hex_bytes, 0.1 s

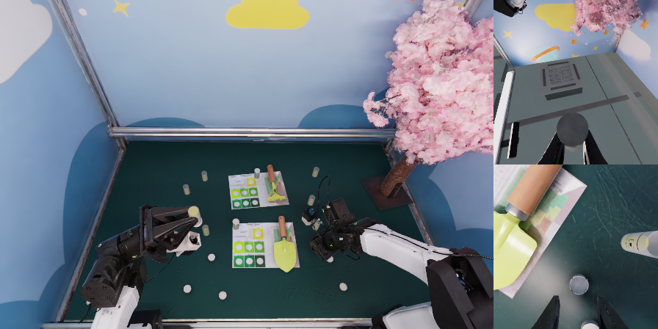R 240 858 389, -21 94 29, 81 0 59, 37. L -100 468 269, 88 -43 22, -24 1 97, 19. Camera 895, 1 76 65, 100 -1 0

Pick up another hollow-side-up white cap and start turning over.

82380883A7F581D7FB99F7E08DC82E7857AA63CF17
